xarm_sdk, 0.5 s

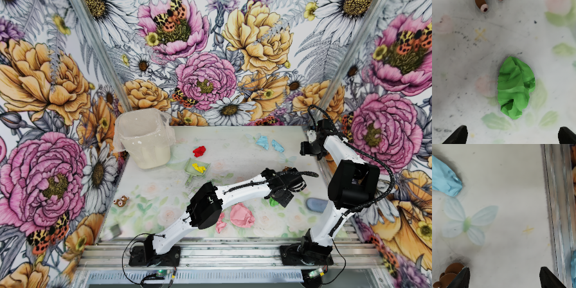R 439 -417 131, 40 -11 -91, -13 -99 6, 63. L 233 -220 99, 29 -33 -90, -72 -70 2, 82. Camera -128 56 880, 64 0 -77, 0 -100 -1
right.set_servo_cartesian([439.1, -417.0, 130.6, 175.9, -24.1, -5.6])
right.set_gripper_position(572)
left.set_servo_cartesian([232.6, -220.4, 98.7, 178.8, -26.1, -45.4])
left.set_gripper_position(744)

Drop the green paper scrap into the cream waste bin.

right.set_gripper_position(577)
left.set_servo_cartesian([228.3, -231.9, 77.4, 179.5, -24.9, -46.7])
left.set_gripper_position(753)
